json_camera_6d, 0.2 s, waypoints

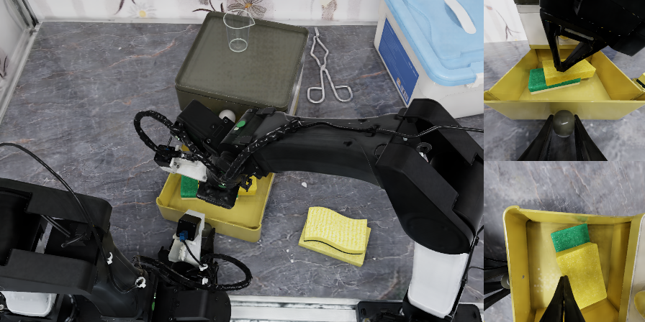R -52 46 793, -24 29 93, 27 -90 35, 0. L -71 134 789, 27 -61 75, 96 24 -15, 29. Camera 773, -1 -52 -85
{"right": {"position": [-0.052, 0.046, 0.793], "rotation": [-0.932, -0.335, -0.139, 0.270, -0.897, 0.350], "gripper": 0.000}, "left": {"position": [-0.071, 0.134, 0.789], "rotation": [0.088, -0.755, -0.650, 0.960, 0.239, -0.148], "gripper": 0.029}}

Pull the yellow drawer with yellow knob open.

{"right": {"position": [-0.059, 0.068, 0.812], "rotation": [-0.927, -0.328, -0.182, 0.267, -0.918, 0.294], "gripper": 0.000}, "left": {"position": [-0.071, 0.134, 0.789], "rotation": [0.088, -0.755, -0.650, 0.960, 0.239, -0.148], "gripper": 0.025}}
